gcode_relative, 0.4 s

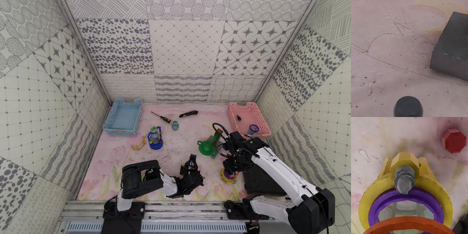R 164 -239 127, -1 -1 -100, 31 -95 1, 66. L 233 -45 63, 90 -28 -33, -29 -96 2, 22. Camera -112 59 886, 63 0 -77, 1 -100 1

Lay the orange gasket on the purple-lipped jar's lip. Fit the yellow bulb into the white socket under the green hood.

T1 G91 G1 X-0.8 Y0.6 Z1.0 A0.4 B-0.2 C-0.4 S60.7
T2 G91 G1 X-10.1 Y-18.1 Z4.2 A0.2 B-4.5 C-1.6 S16.9
